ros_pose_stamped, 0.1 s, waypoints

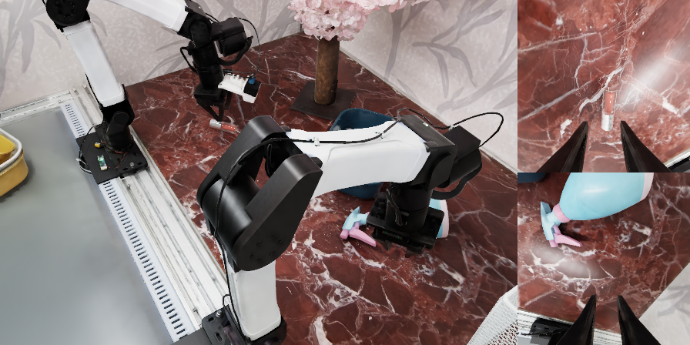R 293 -315 125, 15 -2 -99, 48 -87 9, 30. L 252 243 57, 15 -10 -98, -75 -66 -5, 43. Camera -127 -553 738, 36 59 -72, 85 -52 0
right_pose: {position: {x: 0.2928, y: -0.3146, z: 0.1250}, orientation: {x: 0.966, y: 0.249, z: 0.069, w: 0.029}}
right_gripper: {position: 0.0301}
left_pose: {position: {x: 0.2516, y: 0.2430, z: 0.0571}, orientation: {x: 0.907, y: -0.412, z: 0.091, w: 0.014}}
left_gripper: {position: 0.0428}

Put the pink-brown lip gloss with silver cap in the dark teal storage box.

right_pose: {position: {x: 0.2840, y: -0.3270, z: 0.1293}, orientation: {x: 0.960, y: 0.266, z: 0.085, w: 0.030}}
left_pose: {position: {x: 0.2447, y: 0.2398, z: 0.0458}, orientation: {x: 0.899, y: -0.429, z: 0.073, w: 0.038}}
